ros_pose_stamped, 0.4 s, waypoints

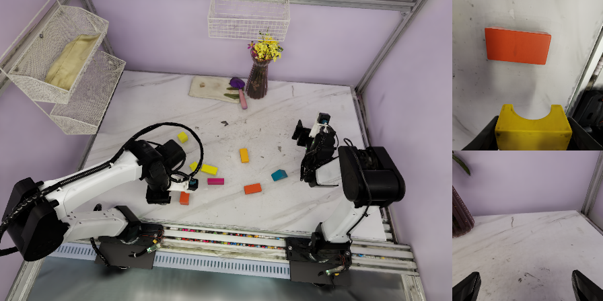R 427 -292 109, 98 -9 -18, -9 -100 -1, 91. L 122 207 75, -2 2 -100, -99 -10 2, 57. Camera -129 -6 832, 50 3 -87, 9 -100 2
right_pose: {position: {x: 0.4266, y: -0.2918, z: 0.1092}, orientation: {x: 0.767, y: -0.038, z: 0.640, w: 0.025}}
right_gripper: {position: 0.0908}
left_pose: {position: {x: 0.1223, y: 0.2065, z: 0.0752}, orientation: {x: 0.741, y: -0.671, z: -0.015, w: 0.000}}
left_gripper: {position: 0.0571}

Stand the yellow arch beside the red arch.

right_pose: {position: {x: 0.4267, y: -0.2918, z: 0.1095}, orientation: {x: 0.767, y: -0.038, z: 0.641, w: 0.024}}
left_pose: {position: {x: 0.1218, y: 0.2080, z: 0.0485}, orientation: {x: 0.706, y: -0.708, z: 0.000, w: -0.001}}
left_gripper: {position: 0.0445}
